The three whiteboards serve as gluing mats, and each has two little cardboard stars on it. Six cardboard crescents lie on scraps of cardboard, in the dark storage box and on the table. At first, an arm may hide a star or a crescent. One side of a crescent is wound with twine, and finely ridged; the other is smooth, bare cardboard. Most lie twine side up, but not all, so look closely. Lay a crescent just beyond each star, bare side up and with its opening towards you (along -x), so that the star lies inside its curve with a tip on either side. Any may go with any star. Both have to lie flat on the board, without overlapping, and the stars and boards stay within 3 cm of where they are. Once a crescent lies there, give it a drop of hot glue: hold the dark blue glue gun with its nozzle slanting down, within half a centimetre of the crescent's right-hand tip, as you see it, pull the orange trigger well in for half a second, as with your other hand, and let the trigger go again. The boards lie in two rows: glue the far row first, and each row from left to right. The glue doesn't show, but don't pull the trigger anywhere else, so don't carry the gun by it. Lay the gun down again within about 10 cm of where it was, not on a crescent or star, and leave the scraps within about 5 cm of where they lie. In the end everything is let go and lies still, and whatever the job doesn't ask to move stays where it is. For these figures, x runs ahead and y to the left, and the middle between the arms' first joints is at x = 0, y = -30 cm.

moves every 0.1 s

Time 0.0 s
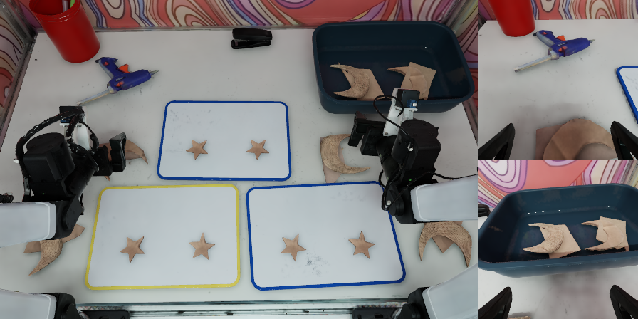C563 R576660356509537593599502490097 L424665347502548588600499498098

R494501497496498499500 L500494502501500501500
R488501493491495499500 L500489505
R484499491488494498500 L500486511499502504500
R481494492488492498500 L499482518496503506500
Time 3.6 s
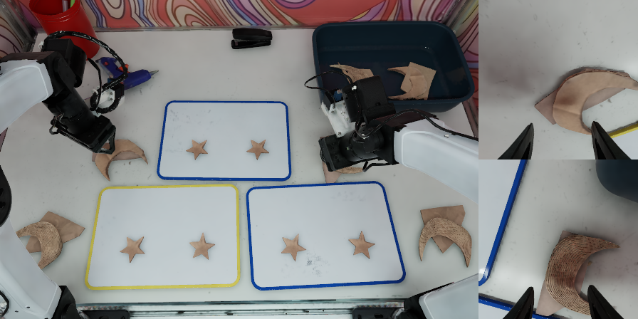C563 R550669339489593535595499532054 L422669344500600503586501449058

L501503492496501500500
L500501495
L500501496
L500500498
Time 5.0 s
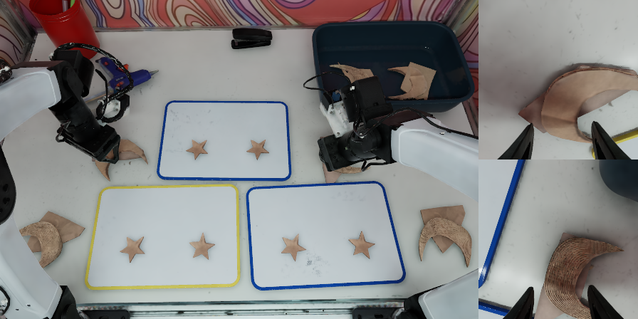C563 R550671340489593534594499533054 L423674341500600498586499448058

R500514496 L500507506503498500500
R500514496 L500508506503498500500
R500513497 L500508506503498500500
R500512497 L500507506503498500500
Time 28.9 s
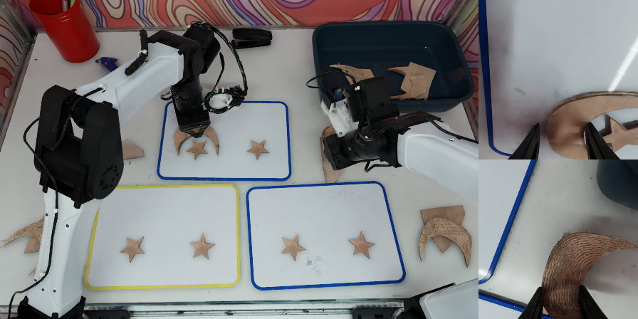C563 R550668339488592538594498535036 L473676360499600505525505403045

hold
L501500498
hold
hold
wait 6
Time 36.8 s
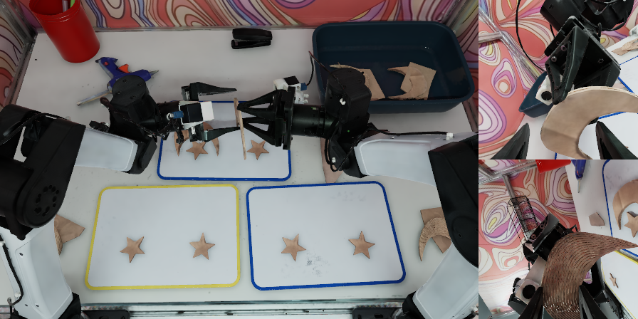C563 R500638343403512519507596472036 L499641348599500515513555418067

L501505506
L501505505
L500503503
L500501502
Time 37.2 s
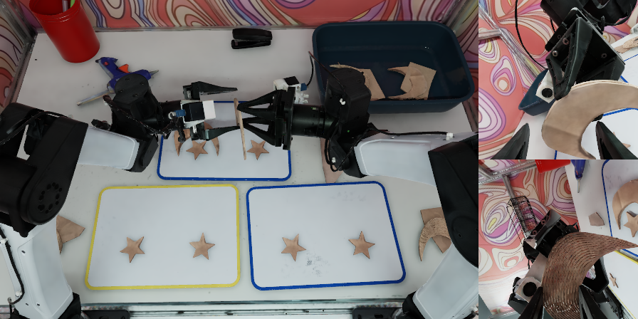C563 R500638343403512519507596472036 L499642349599501516513555417067

hold
hold
hold
hold
L500500500500500499464
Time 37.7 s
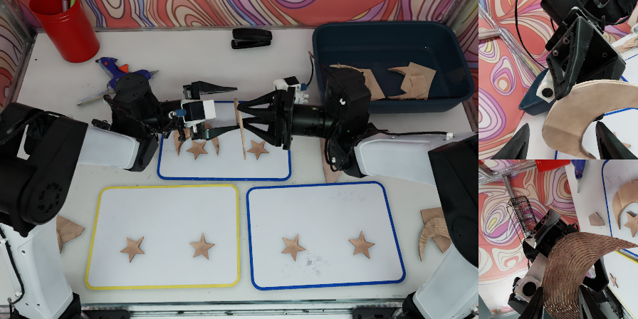C563 R500638343403512519507596472036 L499642349599501516513555417067

L500500500500500499464
L500499500501500499481
L500498500501500500490
L500498500501500500490
L500498500501500500490
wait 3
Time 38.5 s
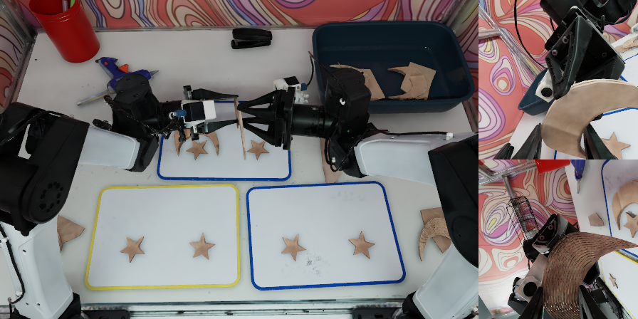C563 R500638343403513519507596472036 L499643349599501516513555417041

R501499501501500500523
R502499501501500500523
R507499502501500500515 L494499500
R513499503 L488499500
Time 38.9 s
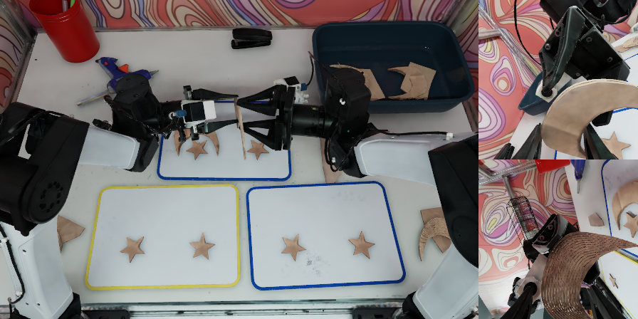C563 R500638343403512519507596472057 L499643349599501516513555418041

R520500503 L484499498
R527500503 L481499496
R530502499503501498500 L481500490497499503490
R530502494507502495500 L484500485495497506490
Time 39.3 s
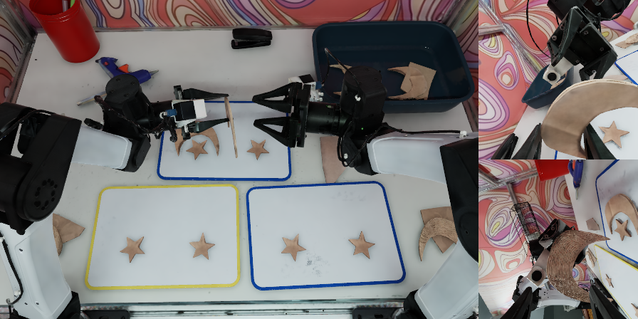C563 R508639345403513522507596473057 L494644350598502519514554417041

R529502490512505491500 L491499480493496508490
R528503489516507488500 L496502479491495509490
R529507491518508485500 L500510480489494510490
R530511493518510483500 L501517480487493511490
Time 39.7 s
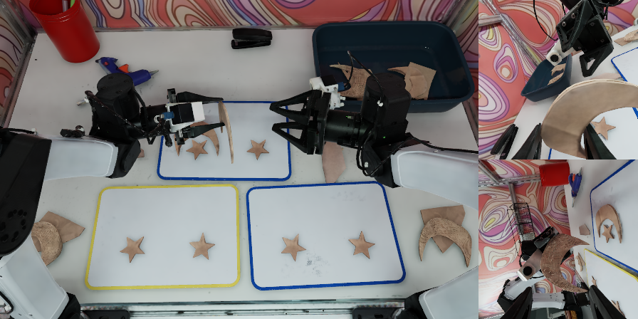C563 R516638341407519530515598487057 L492642346597511524515551416041

R531515494518510481500 L504518480486493512490
R531516493517510480500 L503516480486492512490
R530515493516509478500 L503515481487492512490
R531515493515508477500 L503516481487491512490
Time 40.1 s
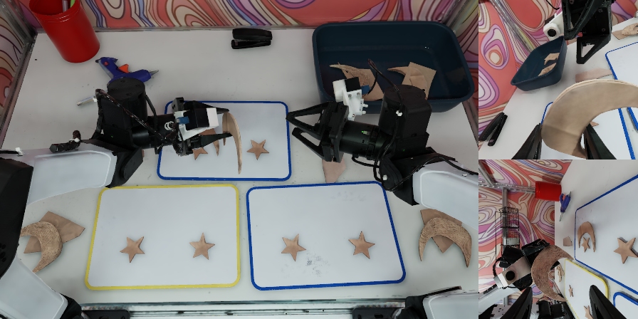C563 R524640338413527542530595501057 L494643341594521528516545412041

R531516492515507476500 L503517481487491512490
R532519490513506475500 L502517481486491512490
R532521489511505473500 L501516481486491512490
R532520488510504473500 L501516481486491511490
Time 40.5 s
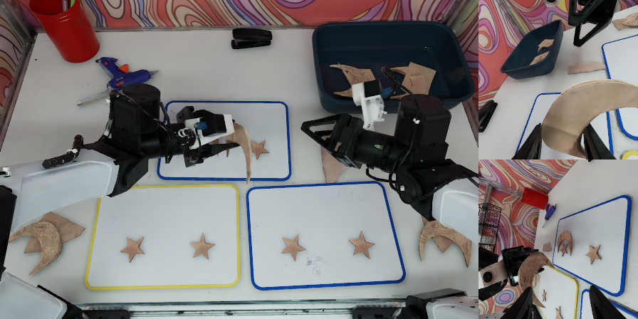C563 R532641335423538552551585513057 L497646337588534532518539410041

R532520487509503472500 L502515481486490511490
R532522486508502472500 L502514482487490511490
R532522485506501471500 L502512482487490511490
R532522485505500471500 L502509484487490511490
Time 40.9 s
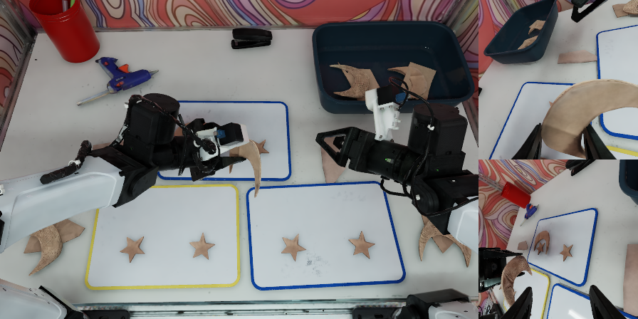C563 R541643332436549559571567521057 L499650331581548534520531407041

R533522484503498470500 L503506486488490510490
R533521484502497470500 L504503487489490510490
R533520483501496470500 L503503487489490510490
R532516484501495471500 L503503486489489510490
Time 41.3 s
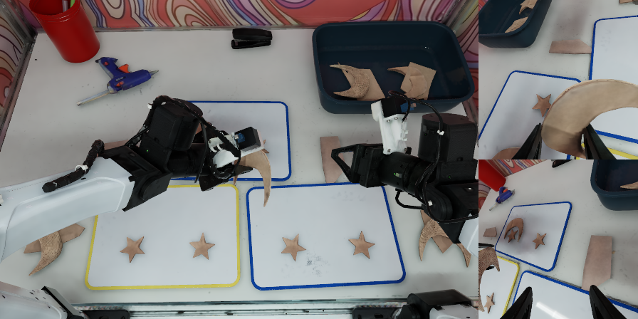C563 R550648327452563560587541526057 L502653326571562534525524406041

R532512485500493471500 L503503486489489510490
R532510486500492471500 L503504485489489510490
R531508486499491472500 L502504486489489510490
R531508485498490472500 L502506486489489510490
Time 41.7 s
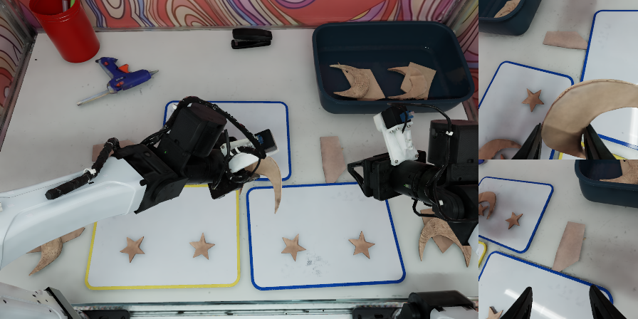C563 R559651323466574558593517533057 L505653322562571534530519406041

R531507485497489473500 L501510485488489511490
R531507485495487473500 L501514484487489511490
R531506484494486474500 L501516484487489512490
R530506483493486474500 L500515484487489512490
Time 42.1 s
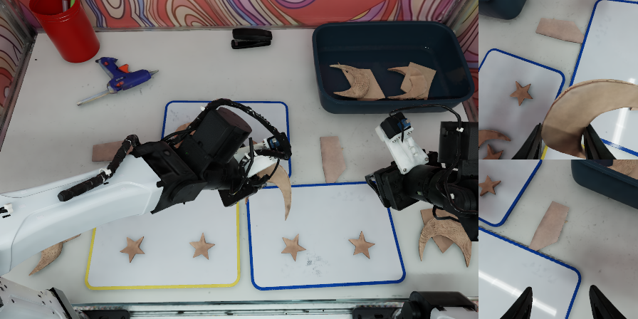C563 R566653319478582553591497542057 L507655318553578532535514407041

R530508482491485476500 L501514484487490512490
R530509481489484477500 L500513484487490512490
R531509482488484478500 L500514483487489513490
R529510482488483478500 L499514482487489513490
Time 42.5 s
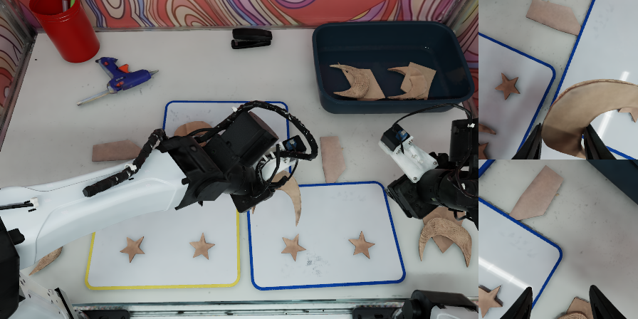C563 R576655315492589544580479557057 L511657314541587527542509410041

R528510481486482479500 L499515481488489513490
R528510480485481481500 L497515481488490513490
R529509481484481482500 L497515481488490514490
R529509480484480483500 L497515482487490514490
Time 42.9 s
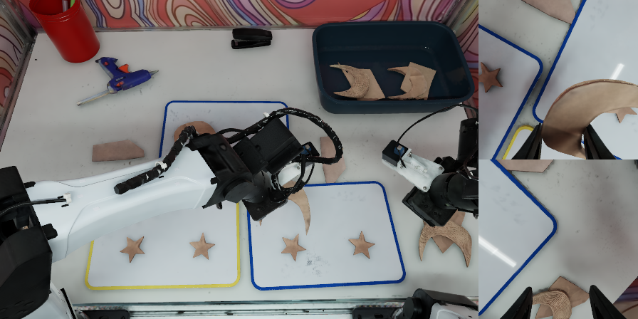C563 R584658310503594533564473572057 L514660310531593521548504412041

R527509480483479484500 L497515482487489514490
R527509480482479486500 L495515481487489514490
R526510480481479487500 L494516480488490515490
R526511480481479488500 L494516480488490515490
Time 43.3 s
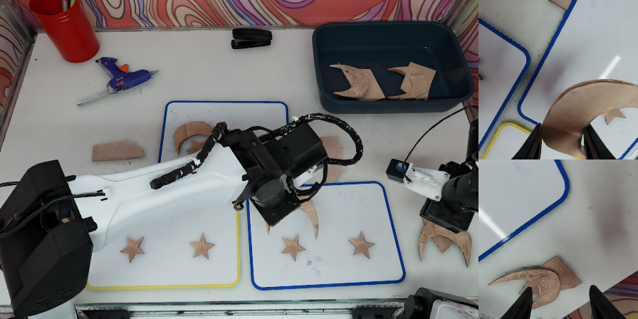C563 R592662306512597520545476586057 L517662306520597514555501416041

R518507484485484491500 L492513484490492512490
R516508485485485493500 L490513485491493511490
R514508486486486495500 L489512486491493511490
R514509486485487496500 L493512487491493510490
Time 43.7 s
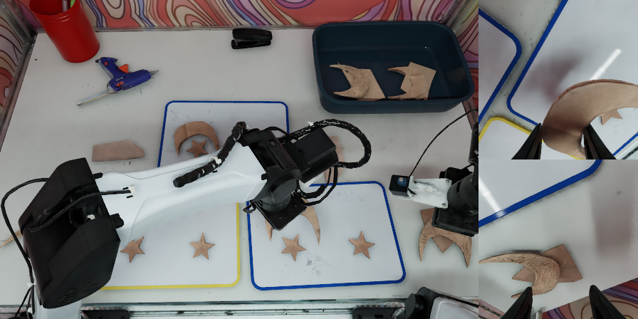C563 R596664303516598513532483593057 L517665304512599510559501419041

R510506488488491497500 L494511488493495509490
R507506490489491498500 L491510489493496508490
R505506492490492498500 L490509490493496508490
R505508492490493498500 L491509492493496508490
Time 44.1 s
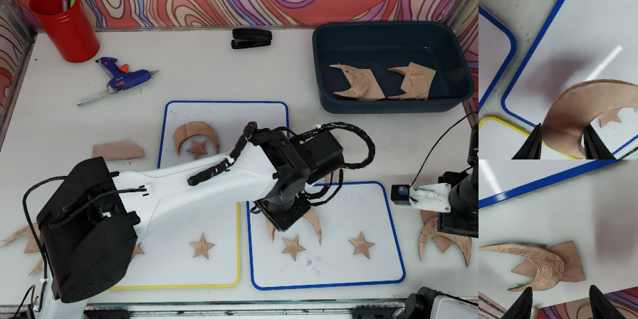C563 R598667301519598506521490597057 L517667304507600507562501422041

R505509492490493498500 L492511492493496508490
R505509493490493498500 L491511492493495508490
R504509492490494498500 L490510491493496507490
R502507492492496499500 L490507491493496506490
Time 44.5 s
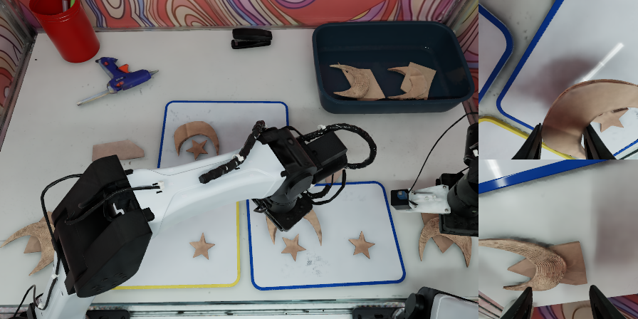C563 R600669301521598502515494599057 L517669303503600504564501423041

R501504492493498500500 L491506492494497505490
R499503492494499501500 L492505492495498505490
R499503491494499501500 L492505492496498504490
R499503491494499501500 L492505492496499504490
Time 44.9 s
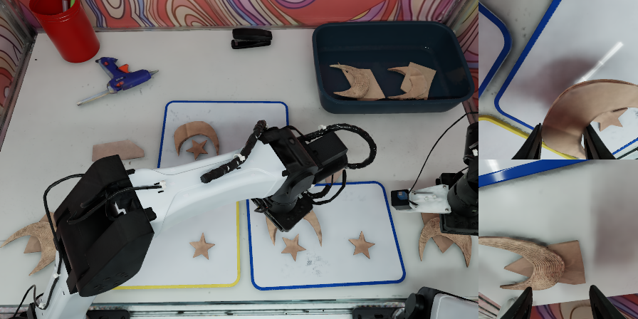C563 R601669302522598502514494599057 L517669303503600503565501424041

R499503492494499501500 L491505493496499504490
R498503492495500501500 L492505493496499504490
R498502493496500501500 L493505495497499504490
R499500495 L496504496498499503490
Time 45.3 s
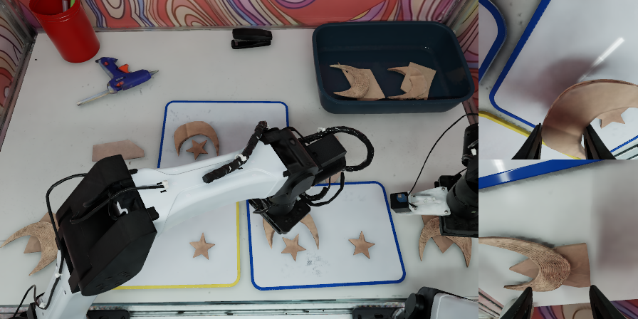C563 R600670300521598499513498599057 L515670301499600500565501424041

R499500497 L498501498
hold
L501498501
L501498501
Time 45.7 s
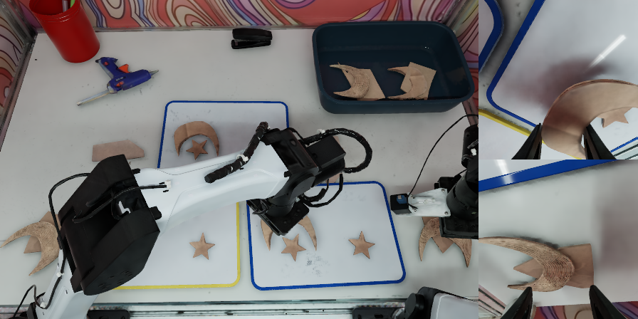C563 R600670299521598498513500599057 L515670301498600499566501425041

L502498502
L502498501
L502498501
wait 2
R501506500 L502505500501501499490
R502512499 L503509498
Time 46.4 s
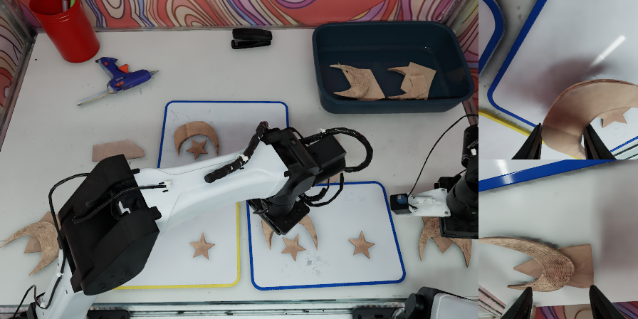C563 R600670299521598498513500599057 L515670301498600500566501425041

R502515499 L504512498501502498490
R501517498 L502515497
R501516498 L500516497
R501515499 L500515497
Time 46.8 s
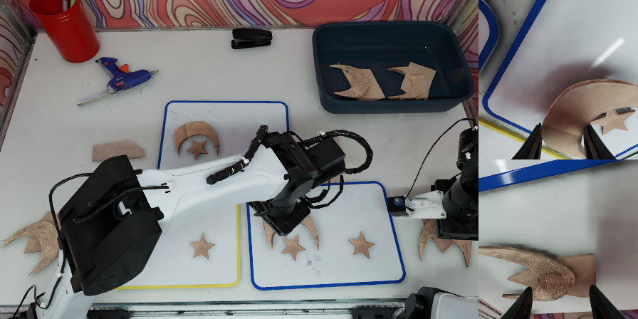C563 R600673300521598498513500599057 L516672301500600501566500425041

R501513498 L499514497
R501512498 L498514497
R500513498 L498514497
R500512498 L498513497
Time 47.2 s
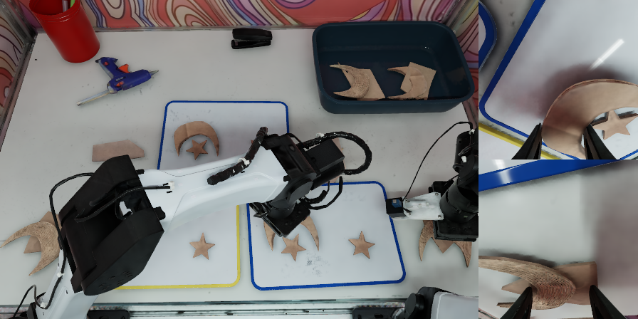C563 R600676300521598498513499599057 L516673302501600501566500425041

R500510497 L497513496
R500507498 L497511496
R500506497 L496510496
R500506496 L497510496
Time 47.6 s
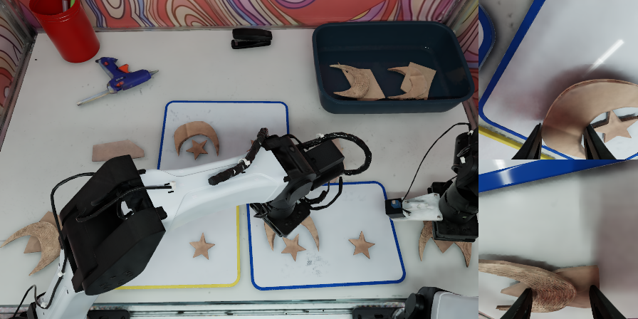C563 R600677300521598498513499599057 L517674302501600501566500425041

R500506496 L497510496
R500506496 L497508497
R500506496 L499505498
R500506496
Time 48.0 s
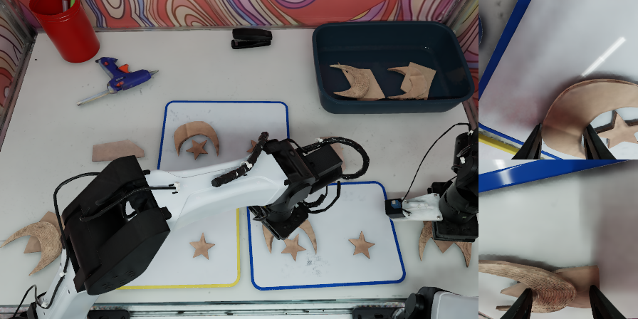C563 R600677300521598498513499599057 L516676301500600500565500424041

R500506496
R500506496
R500506496
R500506496
R500506496
R500506496499501500469 L499500500500500501514
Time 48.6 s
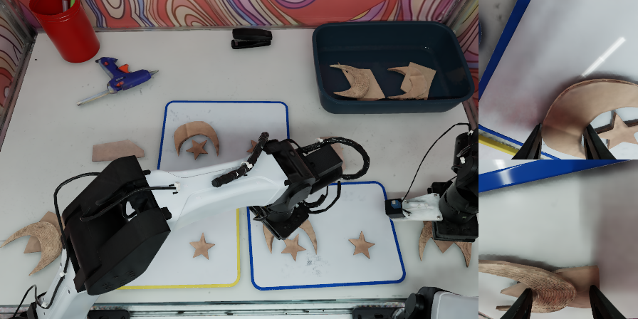C563 R600677299521598497513500599050 L516676301500600501565500424042

R500506496499500500469 L499500500500500501508
R500503502501500500484
R499501505502500501491
R499501505502500501491
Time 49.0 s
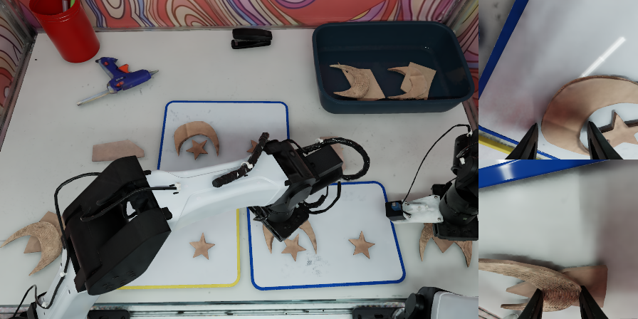C563 R601677298522597496513501599037 L516677301500600500565500424049

R499501505502500501491
R499501505
R499501505
R499501505
R499501505
R499501505
R499501505
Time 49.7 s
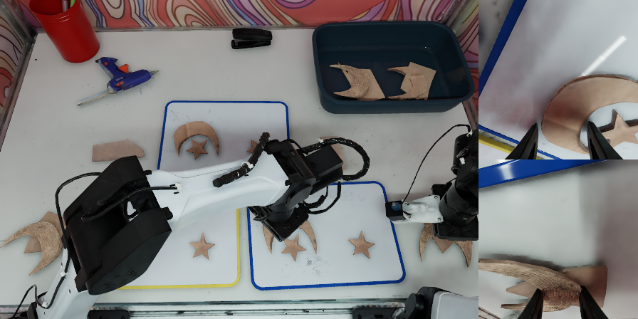C563 R601677298522597496513501599037 L516677301500600500565500424049

R499501504
R499501504
R499501505
R499501505
R499501504
R500494508506500500490 L503492501501500497500
R501487512510500498490 L504485502502500496500
R503475517516500496490 L506473504504500493500
R504464518521500494490 L508462505506500490500
